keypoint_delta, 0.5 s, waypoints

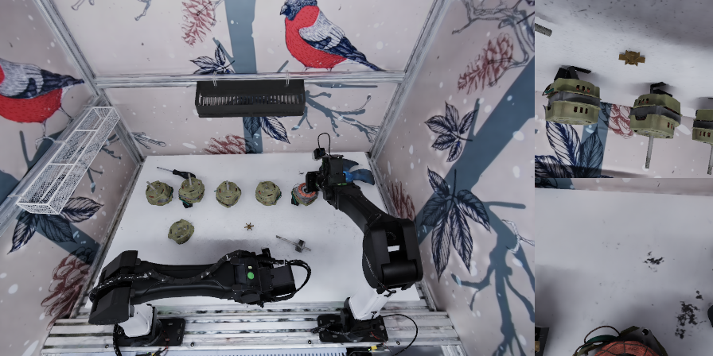R 159 714 596, -22 61 76, 97 11 20, 32. L -53 715 299, -7 64 77, -97 14 -21, 63. Camera 880, -1 77 64, 100 1 0

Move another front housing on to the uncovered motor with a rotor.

R501465480457506478537511503 L500500500495501499504500501
